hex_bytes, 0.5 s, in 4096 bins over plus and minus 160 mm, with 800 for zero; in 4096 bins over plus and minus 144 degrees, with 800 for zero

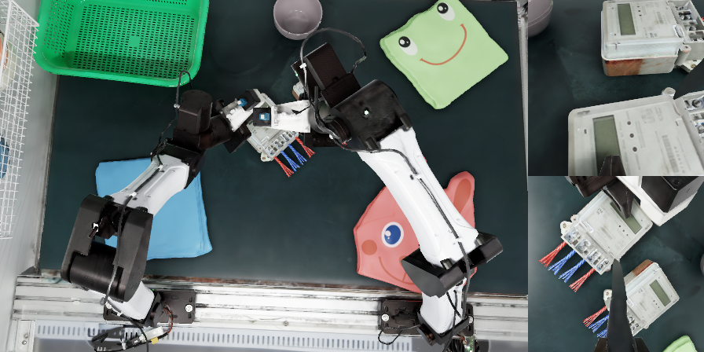R 80 723 207, -20 95 24, -1 -25 97, 18. L -27 877 255, 69 56 46, 54 2 -84, 0. Camera 940, 0 99 13, 100 0 0

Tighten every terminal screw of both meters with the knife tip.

7F57E871A7EA80D7FEFFF800800800800800800FFF
